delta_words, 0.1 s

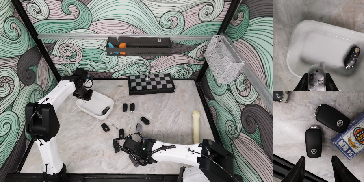R 11 831 250, -14 96 25, 81 -3 59, 44. L -313 756 585, -1 95 32, 97 9 -23, 29. Camera 887, 0 76 65, 100 0 0

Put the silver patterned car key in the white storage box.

R left 3 up 3 near 3 tipnear 1 cw 1 tipleft 2 open 1 L left 19 down 28 away 45 cw 6 tipleft 1 close 29
